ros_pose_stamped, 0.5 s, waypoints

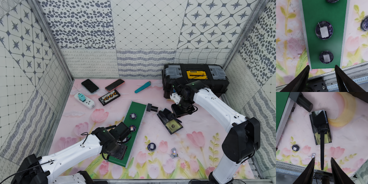R 324 -165 162, 10 3 -99, 32 -95 0, 37. L 157 165 86, 15 -6 -99, -35 -94 0, 60. Camera -111 59 887, 64 0 -77, 0 -100 0
right_pose: {position: {x: 0.3243, y: -0.1649, z: 0.1617}, orientation: {x: -0.985, y: -0.164, z: -0.050, w: 0.009}}
right_gripper: {position: 0.0369}
left_pose: {position: {x: 0.1570, y: 0.1645, z: 0.0857}, orientation: {x: 0.981, y: -0.177, z: 0.081, w: 0.015}}
left_gripper: {position: 0.0604}

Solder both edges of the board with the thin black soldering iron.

right_pose: {position: {x: 0.3329, y: -0.1624, z: 0.1170}, orientation: {x: -0.985, y: -0.164, z: -0.049, w: 0.011}}
right_gripper: {position: 0.0376}
left_pose: {position: {x: 0.1570, y: 0.1645, z: 0.0858}, orientation: {x: 0.981, y: -0.177, z: 0.081, w: 0.015}}
left_gripper: {position: 0.0594}
